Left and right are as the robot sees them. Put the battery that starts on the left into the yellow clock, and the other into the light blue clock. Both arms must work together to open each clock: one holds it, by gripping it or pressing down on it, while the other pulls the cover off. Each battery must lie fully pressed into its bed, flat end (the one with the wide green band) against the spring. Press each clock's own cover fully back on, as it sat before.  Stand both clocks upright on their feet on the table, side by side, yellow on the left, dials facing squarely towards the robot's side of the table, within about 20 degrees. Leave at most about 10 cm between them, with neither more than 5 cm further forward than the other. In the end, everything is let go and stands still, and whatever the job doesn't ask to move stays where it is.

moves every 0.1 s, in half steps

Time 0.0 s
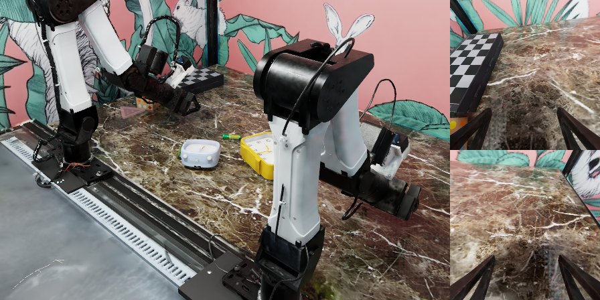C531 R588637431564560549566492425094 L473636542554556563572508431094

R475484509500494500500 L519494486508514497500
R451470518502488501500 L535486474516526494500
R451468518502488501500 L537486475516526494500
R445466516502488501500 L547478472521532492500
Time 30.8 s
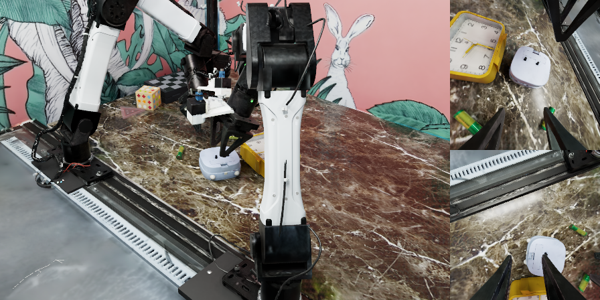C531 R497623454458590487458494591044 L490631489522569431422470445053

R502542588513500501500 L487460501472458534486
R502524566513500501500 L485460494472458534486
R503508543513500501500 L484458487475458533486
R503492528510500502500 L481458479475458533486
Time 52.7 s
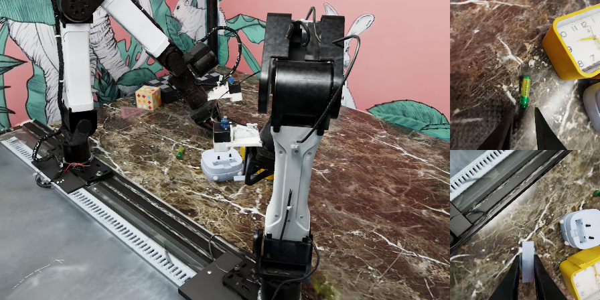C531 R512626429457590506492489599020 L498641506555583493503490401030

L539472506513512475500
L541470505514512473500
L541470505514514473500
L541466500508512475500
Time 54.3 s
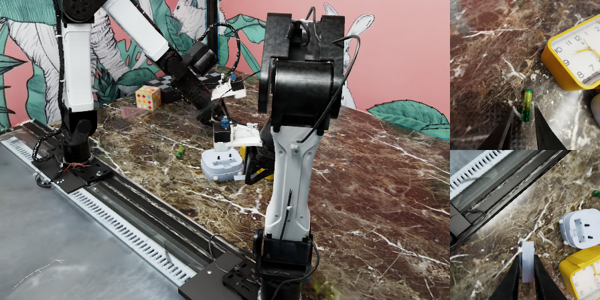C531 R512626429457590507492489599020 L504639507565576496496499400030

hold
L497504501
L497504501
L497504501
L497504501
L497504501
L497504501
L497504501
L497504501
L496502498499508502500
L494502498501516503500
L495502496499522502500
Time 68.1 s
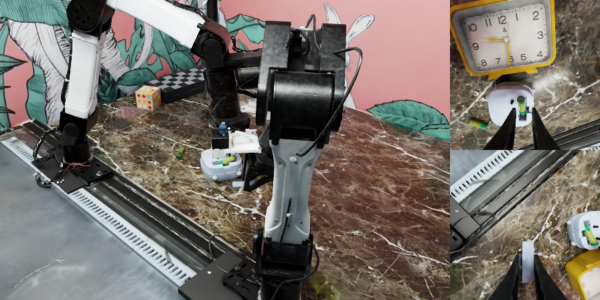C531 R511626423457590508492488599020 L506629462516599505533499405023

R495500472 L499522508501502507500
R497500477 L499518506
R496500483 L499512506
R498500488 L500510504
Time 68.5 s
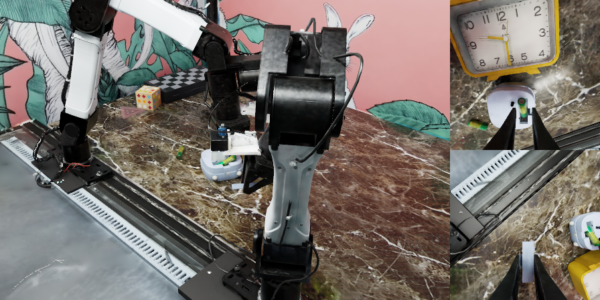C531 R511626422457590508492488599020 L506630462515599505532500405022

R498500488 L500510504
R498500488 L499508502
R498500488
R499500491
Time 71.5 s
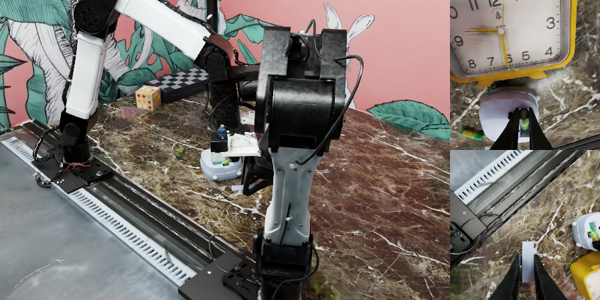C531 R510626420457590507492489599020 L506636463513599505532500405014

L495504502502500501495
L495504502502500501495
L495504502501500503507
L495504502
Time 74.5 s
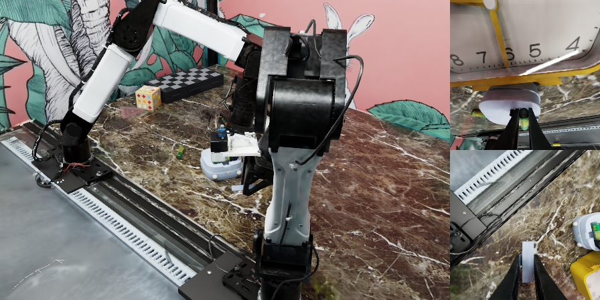C531 R510626420457590507493489599020 L504636464480598495534502406013

L501496494
L502496496
L503496497
L504496500
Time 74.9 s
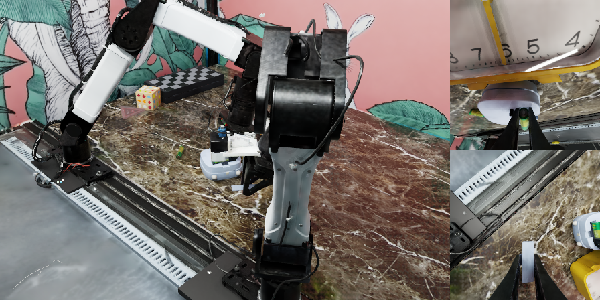C531 R510626420457590507493489599020 L504636463479598494534501406013

L504496500
L504496500
L506496501
L506496502
L506496502
L506496502
L506496502501500498514
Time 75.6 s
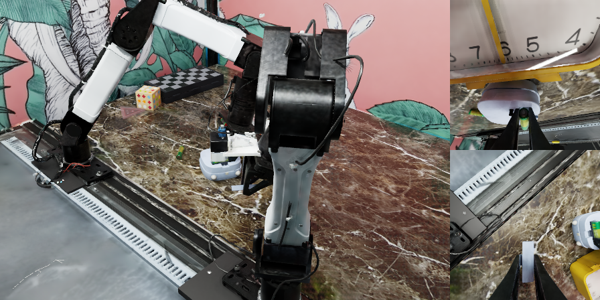C531 R510626420457590507493489599020 L503636463479597493534501406015

L506496502501500498508
L506496502
L506496502
L506496502
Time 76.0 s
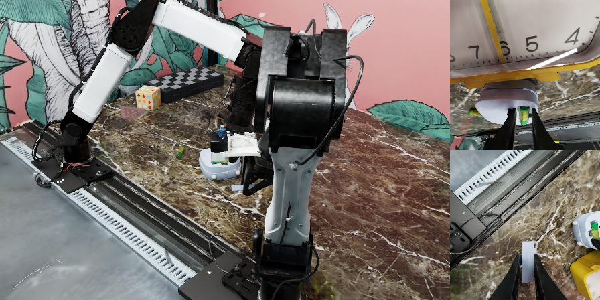C531 R510626420457590507493489599020 L503636463479597493534500406022

L506496502
L506498502
L506486501
L506478501
L494472498506500485500
L479472498510500476500
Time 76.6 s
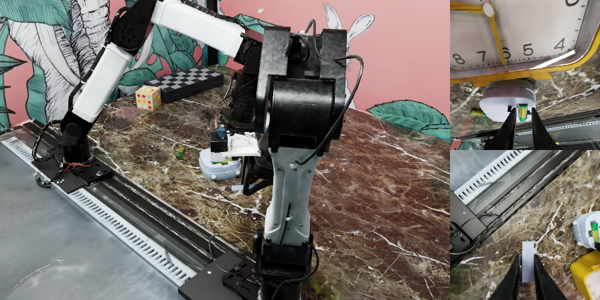C531 R510626420457590507493489599020 L504633463482598494534500406022

L469476496514500467500
L482476492516498457500
L494488493514496456500
L502498496515494461500
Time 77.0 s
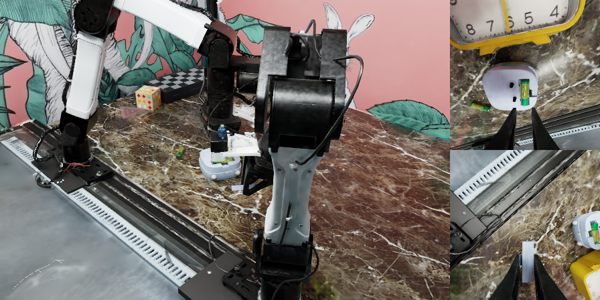C531 R510626420457590507493489599020 L497630461498600500532500405022

L509502499513494464500
L509500499512494466500
L504498500512494468500
L504494500510494467500
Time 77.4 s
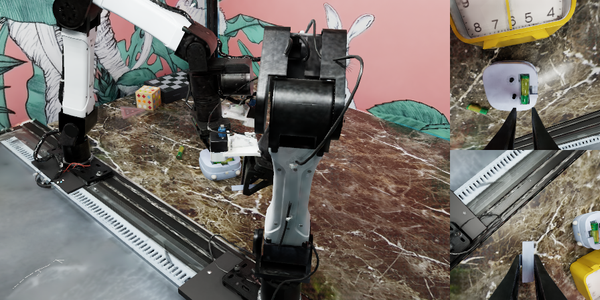C531 R510626420457590507493489599020 L494630460511599505532501405022

L506494501509494473500
L512496503507496479500
L514498504504496486500
L511502505504496491500
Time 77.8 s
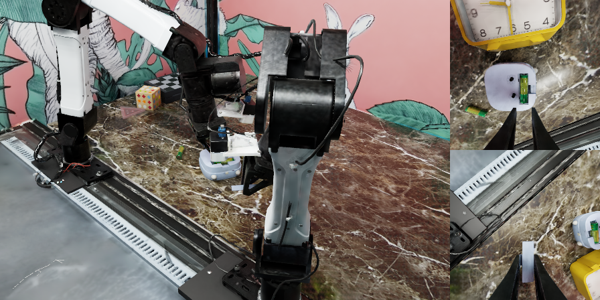C531 R510626420457590507493489599020 L495629460519598507532501405022

L507500505503496493500
L505502504502496494500
L503502503502496494500
hold
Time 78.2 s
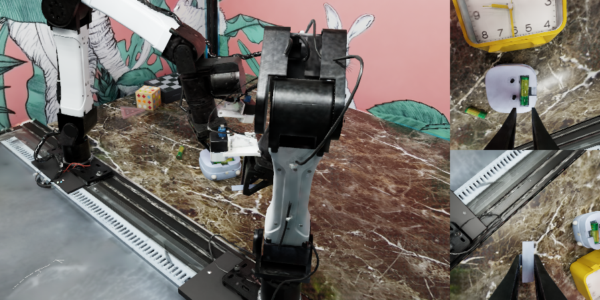C531 R510626420457590507493489599020 L495630460520598508533501406022

hold
hold
hold
hold
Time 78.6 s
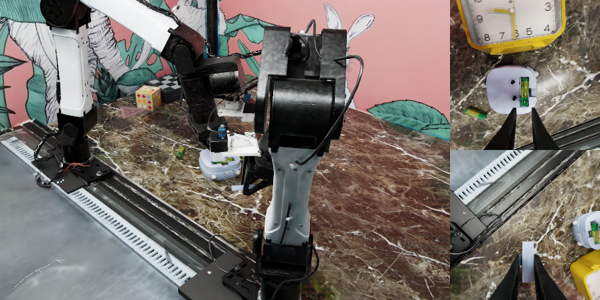C531 R510626420457590507493489599020 L495630460522597509534501406022

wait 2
L498500499499500502495
L498500499499500502495
L498500499499500502492
L498500499499500502492
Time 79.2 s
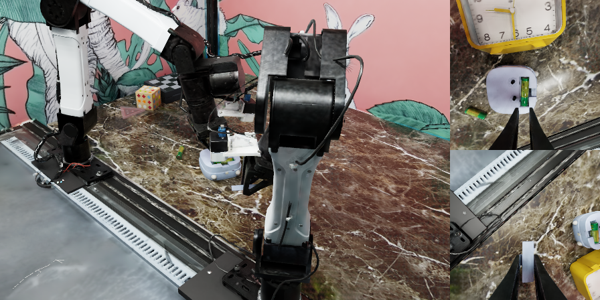C531 R510626420457590507493489599020 L495630460522597509534501406013

L500500500499500502494
L498500499499500502495
L500500500499500502495
L500500500500500500495
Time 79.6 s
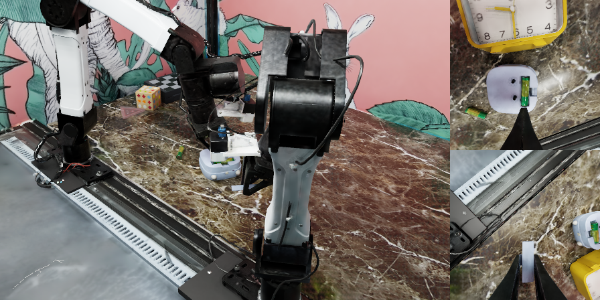C531 R510626420457590507493489599020 L495630460521597509534501406000

hold
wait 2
L504510500498500499514
L504520500498502499506
L503524499
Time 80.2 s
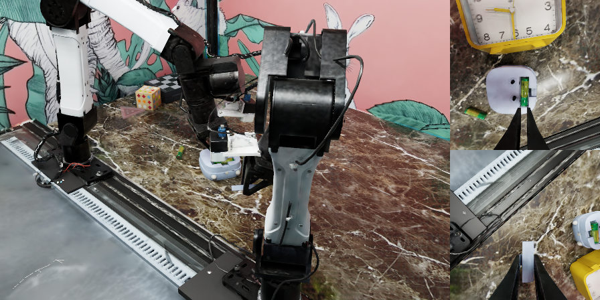C531 R510626420457590507493489599020 L495630460522597509534501406006

L498528499
L494528498
L494526498
L494526498
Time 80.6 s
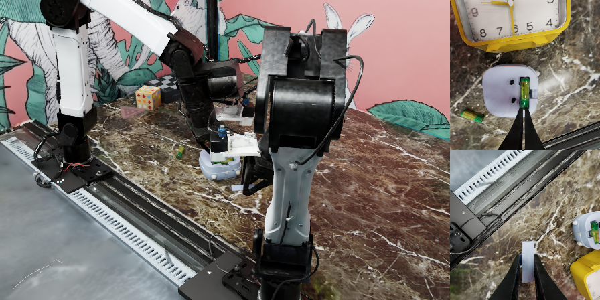C531 R510626420457590507493489599020 L495632460522597508534500406003

L494528499500502504500
L494528499499502506500
L494530499501502509500
L489534500500502511500
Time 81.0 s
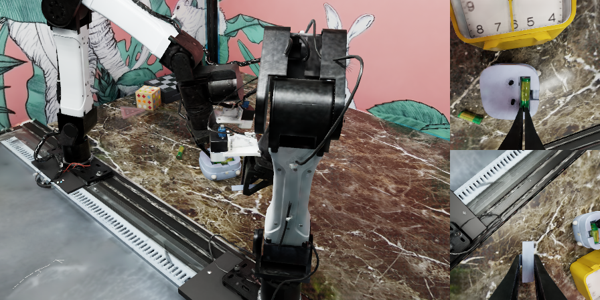C531 R510626420457590507493489599020 L494634460521597509534501406003

L489534500500502511500
L489530500501502509500
L487530499501502509500
L478542499500502515500
L471552501500502520500
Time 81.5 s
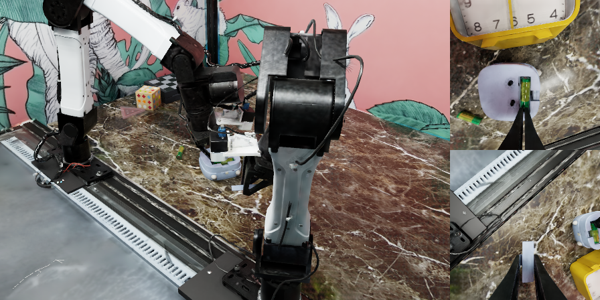C531 R510626420457590507493489599020 L494635460520598509534501406003

L469554502500502520500
L469550502500502520500
L471542503502502516500
L484524502501502509500
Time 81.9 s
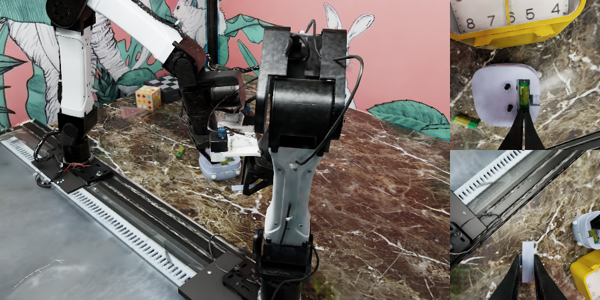C531 R510626420457590507493489599020 L495637460520598508534501406003

L497510501500502500500
L497508501
L496508500
L496508500
L496508500
L496508500
L497508501
L496508500
L496508500
L496508500
L496508500
L496508500
L496508500
L496508500
L496508500
L496508500
L498504499500500500500
L500502500
L500492500499500497500
L500486500498500495500
L500474500498500490500
L500462500497500488500
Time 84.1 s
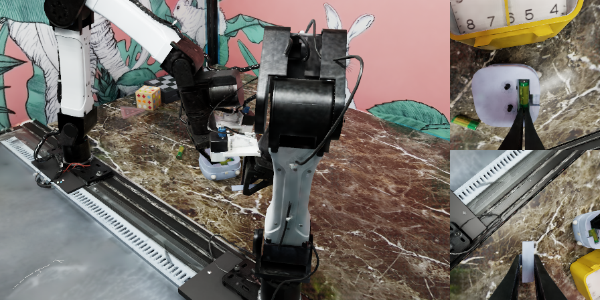C531 R510626420457590507493489599020 L494636460521597508533500406003

L502450501497500486500
L506442501496498483500
L504446500496498483500
L503454499497498486500
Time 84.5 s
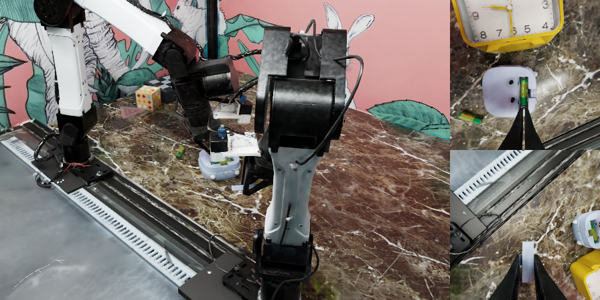C531 R510626420457590507493489599020 L494631460528596506533497406003

L499462506487486494506
L498464514478476501506
L498464521468466504510
L502454520463460504508
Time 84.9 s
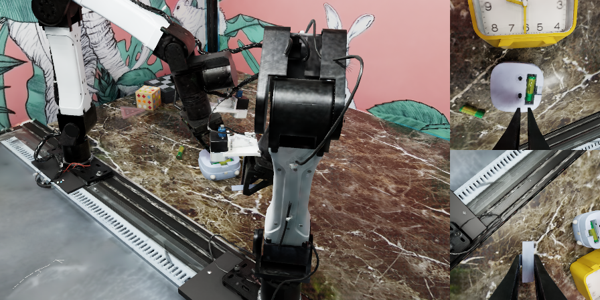C531 R510626420457590507493489599020 L493630463524597501543490410012

L505450513462458503511
L506448511461458505507
L502450510461458505510
L500454511460458507507
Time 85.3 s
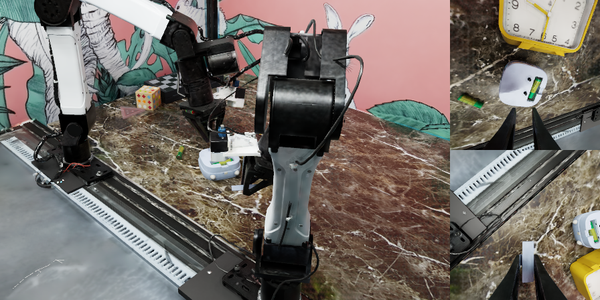C531 R510626420457590507493489599020 L493626467521597489561478424025

L498456510459458509511
L500456511459458509507
L502456512459458509510
L501460509458458510507
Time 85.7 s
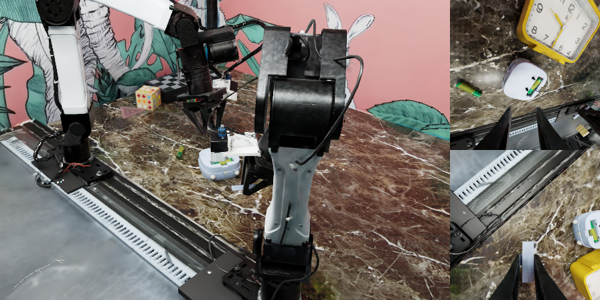C531 R510626420457590507493489599020 L492622470520595476577470443037

L501462509458458510511
L501462509458458510507
R495490526500494500500 L500460511458458510510
R488480554503488499500 L502460512458460510507
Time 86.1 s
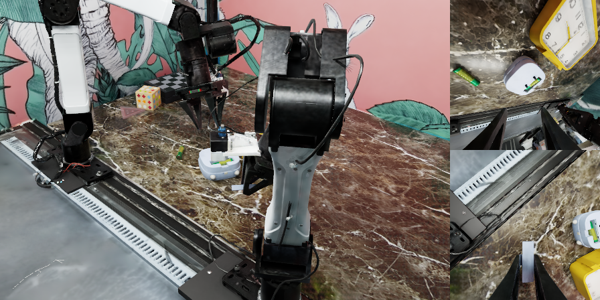C531 R510625422457590507492489599020 L492619474522591464588466467050

R489480552503490499500 L503466503468472508500
R483482560503488499500 L503466503468472508507
R481486566503486499500 L502464505466468509507
R475492583502482501500 L503460514461462509511
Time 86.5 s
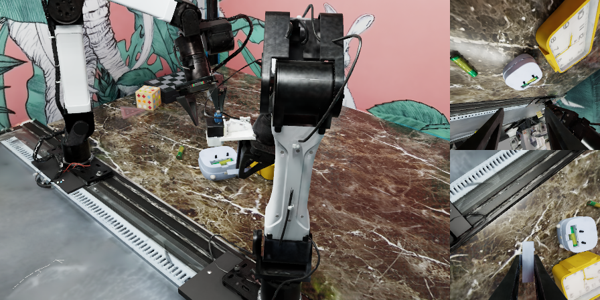C531 R508623432457590505486487598020 L491617476524586454593466485060

R475496589503482499500 L503458514458460510507
R481500559503488499500 L502464505468470508500
R480502561504486500500 L503462503468470508507
R480504567504484500500 L504460506466468509507
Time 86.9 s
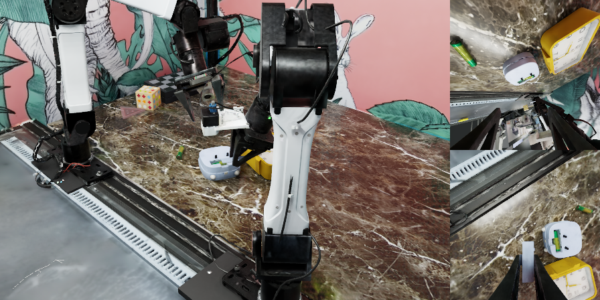C531 R505623443457590504480486597020 L491614479528580447595470505069

R483504560503486499500 L504464506471472507500
R481512555503484499500 L505464509471472507500
R482514547503486499500 L504466506471474507500
R482516553503484499500 L503466508471474507500
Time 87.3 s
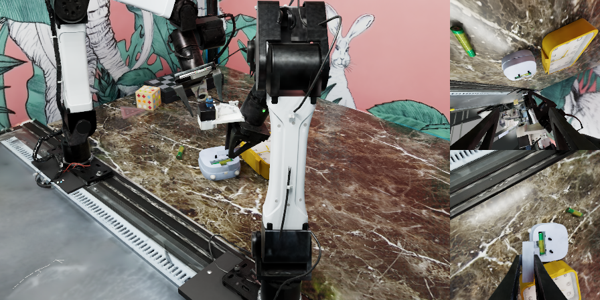C531 R503624452457590503475485596020 L491612481533575442595475521071

R487514536500488500500 L503470503476480505500
R487514529502488501500 L504470502479482504500
R488512523502490501500 L504470502481484505500
R486514527502490501500 L501472503481484505500
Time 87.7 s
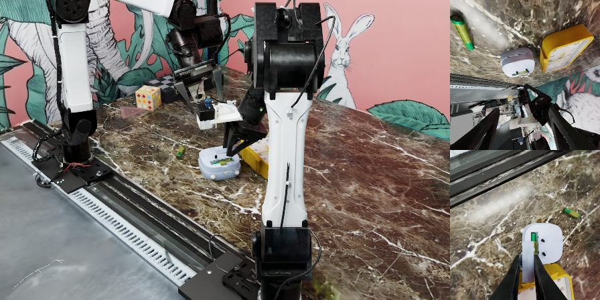C531 R502626457457590502471485595020 L491611482536571439593478529071

R487514525500490500500 L501474503482486506500
R488514523502490501500 L502474501483486504500
R488512523502490501500 L502476501483488504500
R487512520502492501500 L502476501483488504500
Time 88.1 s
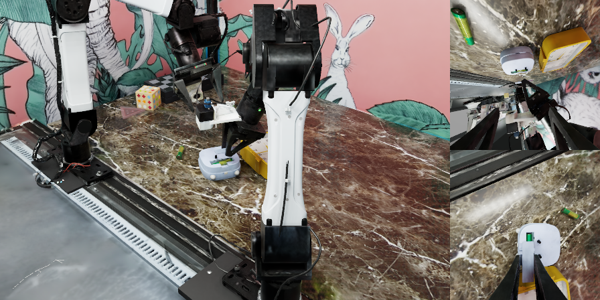C531 R501628460457590501469484594020 L491610483538569438592481535071

R486512522502492501500 L502476501483488504500
R488510517500492500500 L500478500485490504500
R490508513502494501500 L501480498488492503500
R492506508500494500500 L502482496489494504500
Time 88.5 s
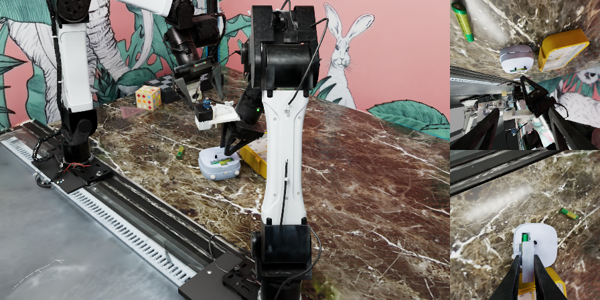C531 R501629462457590501468484593020 L491610483539567437591483538071

R491506505 L502482496490494502500
R491506505 L502482496492496503500
R491506505 L503484499493496501500
R494506504 L502486501
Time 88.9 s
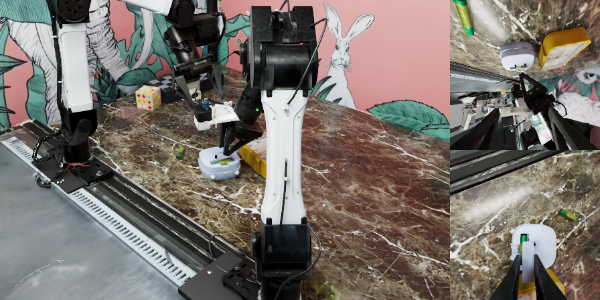C531 R500629462457590500467484593020 L491608483539566436590485540071

R497504501 L502492501
hold
hold
hold
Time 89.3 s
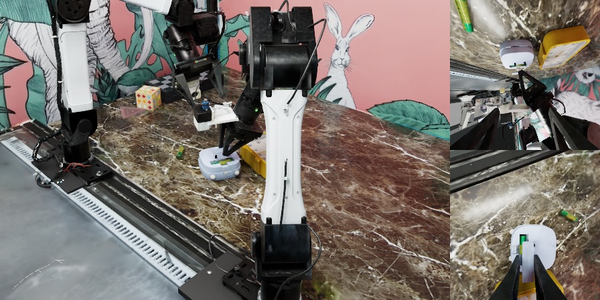C531 R500629463457590500466484593020 L491607483540565435590486541071

hold
hold
R493500495497504501500
R488500493494508499500
R490502493494506499500
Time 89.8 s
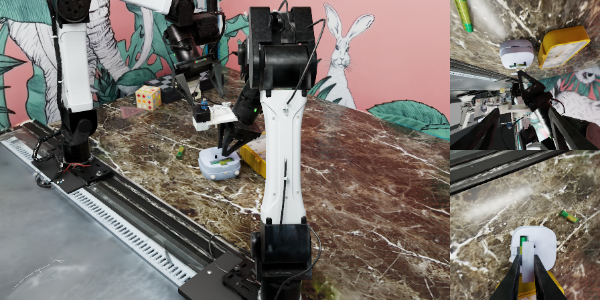C531 R499629462457590499466484593020 L491607483540565435590486541071

R494504493494506499500
R500510496494506499500
R502514496494506499500
R501516498494506499500
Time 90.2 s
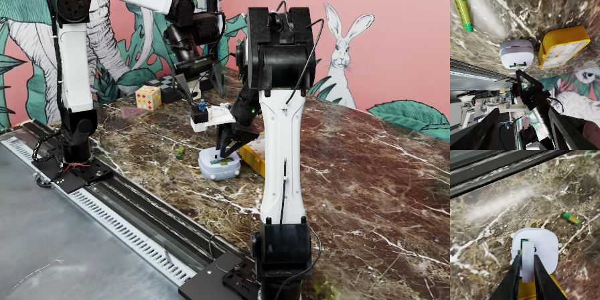C531 R498630462457590498466486593020 L491607483540565435590486541071

R503516499494506499500
R503516499494506499500
R503516499494504499500
R502514501496504500500
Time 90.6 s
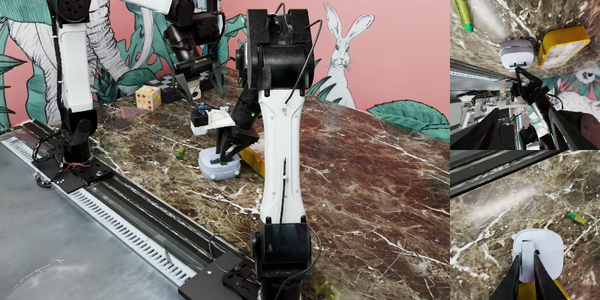C531 R498633461457590495466489594020 L491607483540565435590486541071

R502512501496504500500
R501510503
R501510503496504500500
R501508503
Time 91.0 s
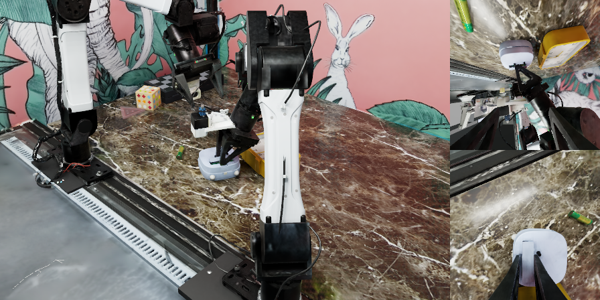C531 R498635461457590494466491594020 L491607483540565435590486541071

R501506503
hold
hold
hold
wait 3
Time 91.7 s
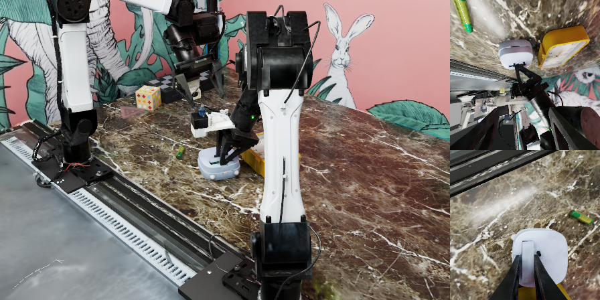C531 R498635461457590493467491594020 L491607483540565435590485541071

hold
hold
hold
hold
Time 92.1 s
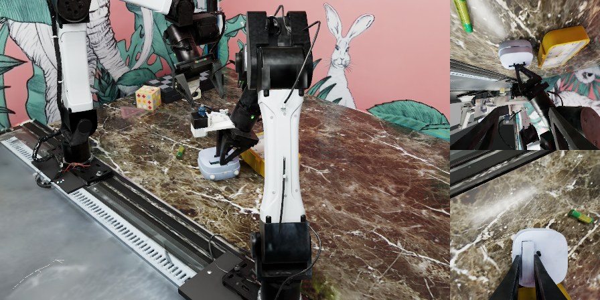C531 R498635461457590493468492594020 L491607483540565435590485541071

hold
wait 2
R501502498500500500514
R501502498500500500509
hold
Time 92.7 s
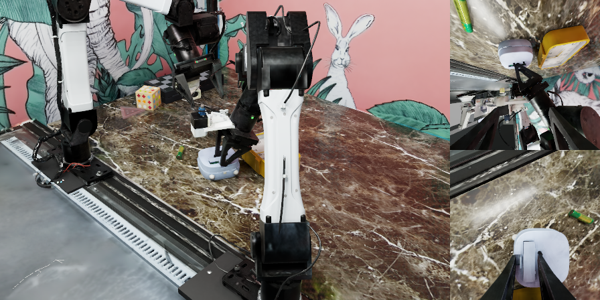C531 R498635461456590493468492594030 L491607483540565435590485541071

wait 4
R501492498503500499500
R501484498505500498500
R501474498509500499500
R503464499512500498500
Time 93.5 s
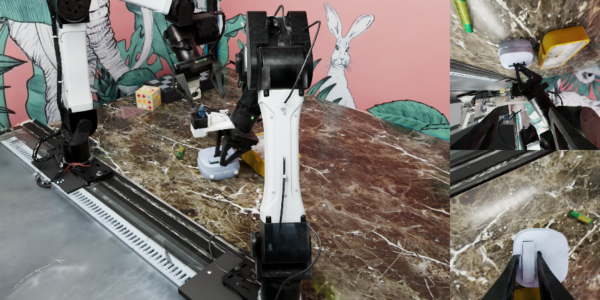C531 R498635461456590494468491594029 L491607483540565436590485541071

R503464499503500493500
R503464503497500486500
R501464507492500479500
R498472506486500477500
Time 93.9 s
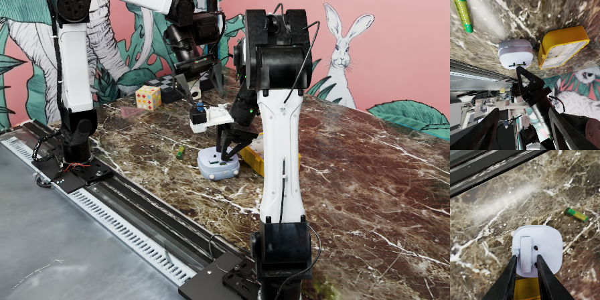C531 R498632463462592494468493594029 L491607483540565436590485541071

R498486495484500482500
R502490486488500488500
R506486487492500492500
R503482493
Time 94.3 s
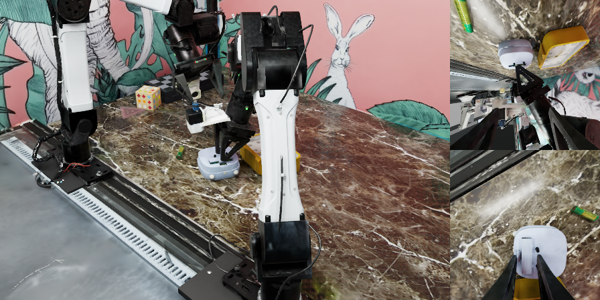C531 R499633462467594488468501595029 L491607483540565436590485541071

R501482498
R500482500
R497484501
R496488498
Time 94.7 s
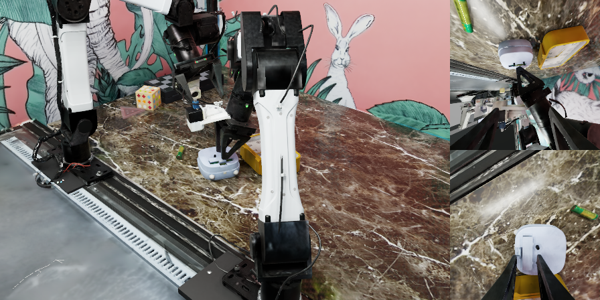C531 R499631462468594487468502595029 L491607483540565436590485541071

R496492498
R497492501
R499494502
R500494504
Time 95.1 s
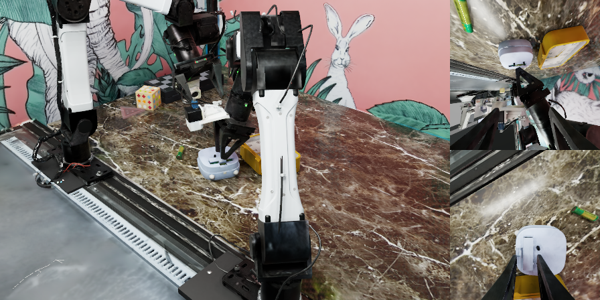C531 R499631462468594487468502595029 L491607483540565436590485541071

R499496502
R499496502
R499496502
R499496502
R499496502
R499496502
R499496502
R499496502
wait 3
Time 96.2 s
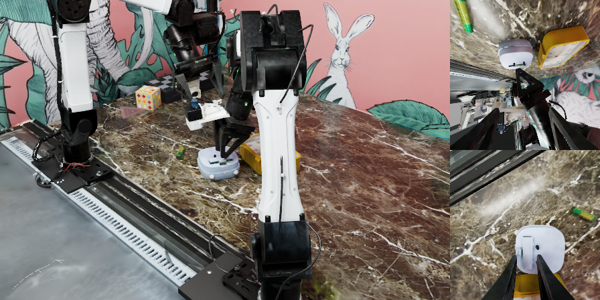C531 R499630462468594487468502595029 L491607483540565436590485541071

hold
hold
R500502500500500500471
R500502500500500500471
R500502500500500500490
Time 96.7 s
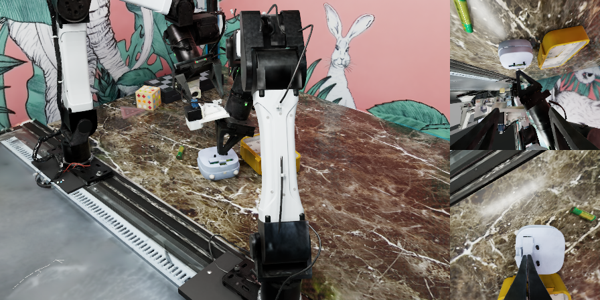C531 R499630462468594488468502595000 L491607483540565436590485541071

R500502500
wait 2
R500508500
R499512502
R500518500
R498524499
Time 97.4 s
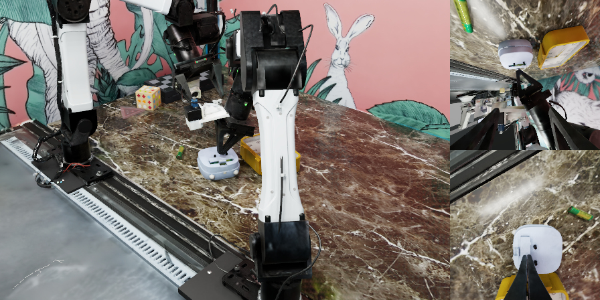C531 R498631463468594489468500595000 L491607483540565436590485541071

R500528496496498500500
R500530496
R501532494494498498500
R501536492493498497500
